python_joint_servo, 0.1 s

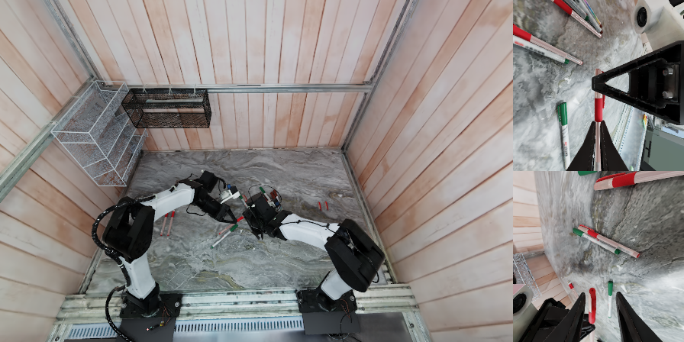R joints 44 89 48 -7 3 93, 294 -33 80, 51 43 -75, -58 -47 -66, 42. L joints -26 109 74 -46 49 9, 272 25 90, -25 -72 -65, -54 -45 71, 8. Camera -122 -56 889, 63 -2 -78, -3 -100 0
right.servo_j([0.762, 1.555, 0.833, -0.119, 0.046, 1.623])
right.gripper.move(0.042)
left.servo_j([-0.461, 1.899, 1.286, -0.798, 0.857, 0.157])
left.gripper.move(0.008)

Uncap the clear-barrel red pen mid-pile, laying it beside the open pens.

right.servo_j([0.768, 1.547, 0.837, -0.088, 0.062, 1.626])
left.servo_j([-0.460, 1.899, 1.287, -0.798, 0.858, 0.157])
left.gripper.move(0.000)
